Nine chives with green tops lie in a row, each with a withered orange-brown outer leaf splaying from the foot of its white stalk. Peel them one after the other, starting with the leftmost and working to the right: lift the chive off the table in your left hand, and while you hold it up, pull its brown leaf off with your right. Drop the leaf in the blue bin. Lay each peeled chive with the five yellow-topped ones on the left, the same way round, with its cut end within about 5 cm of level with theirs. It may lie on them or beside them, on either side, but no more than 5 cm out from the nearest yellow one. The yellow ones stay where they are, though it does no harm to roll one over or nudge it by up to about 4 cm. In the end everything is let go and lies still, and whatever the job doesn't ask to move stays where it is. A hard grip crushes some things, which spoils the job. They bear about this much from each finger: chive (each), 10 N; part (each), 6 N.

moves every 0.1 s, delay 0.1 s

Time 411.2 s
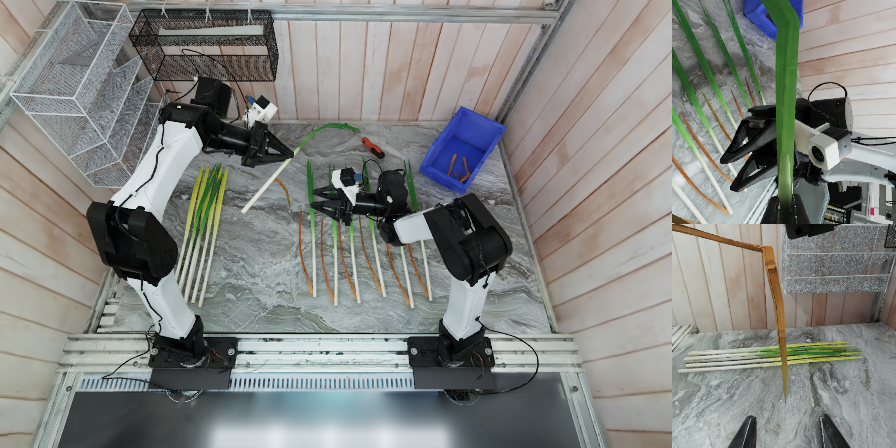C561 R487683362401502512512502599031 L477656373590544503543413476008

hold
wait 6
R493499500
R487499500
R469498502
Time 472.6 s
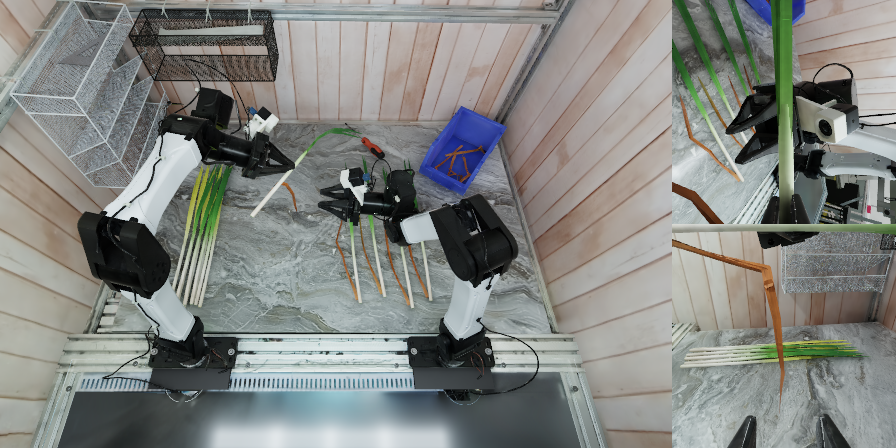C561 R491682362401502512512502599032 L478657367590544503543413477008

hold
L500502502
L500503501
L500503501
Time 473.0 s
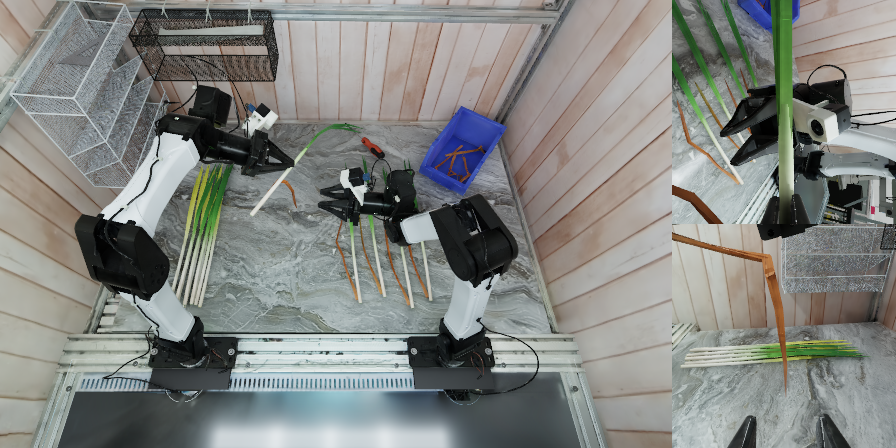C561 R491682362401502512512502599032 L478656367590544503543413476008

L500503501
L500503501
L500503501
L500503501
L500503501
L500503501
R494501500 L500503501
R487501501 L500503501
R469501502 L500502500
R454499504 L500502500
R449498507
R451500509499504499500
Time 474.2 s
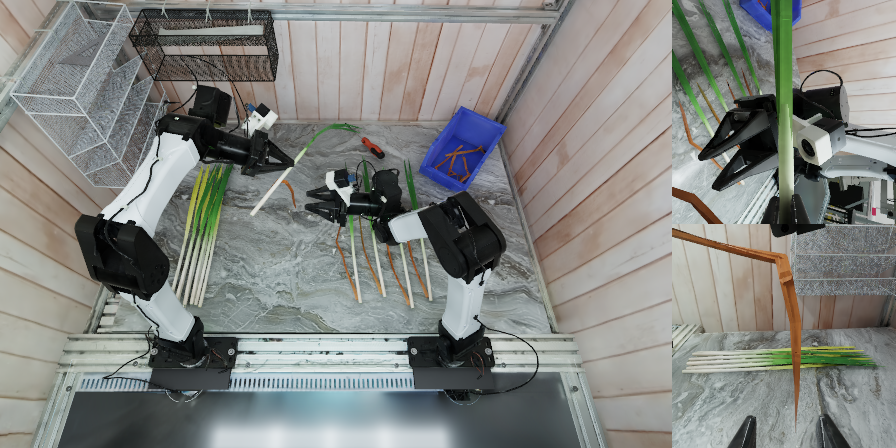C561 R478682360400501507507500600032 L478656367590544504544413476008

R466502511498505499500
R477503512498506499500
R489503510498505499500
R495502509498504499500
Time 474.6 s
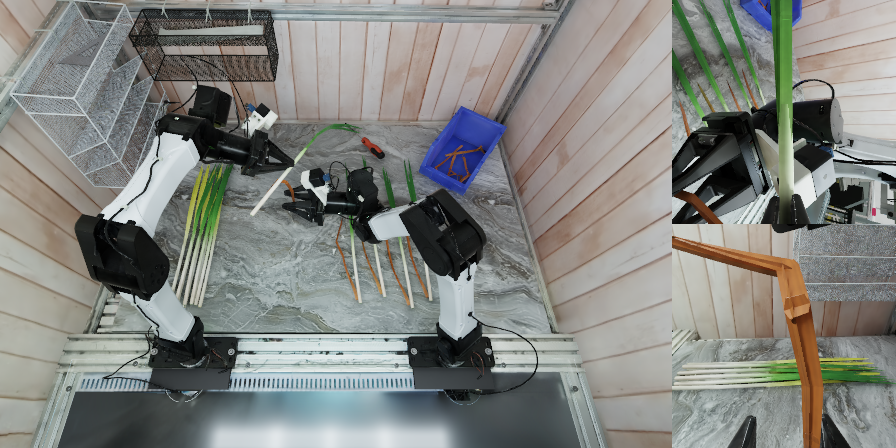C561 R469683362400501509509501600032 L478656367590544504544413476008

R498500506499503499500
R498499505
R498499505
R498498505
